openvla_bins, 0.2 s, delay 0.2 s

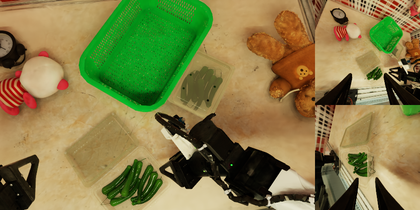R 30 150 642, -66 21 72, 62 -38 69, 40. L -241 106 438, 12 -41 90, 93 -28 -25, 72. Camera 749, 0 -28 -96

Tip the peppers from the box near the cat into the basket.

127 128 128 128 128 128 105 128 128 128 128 128 128 193
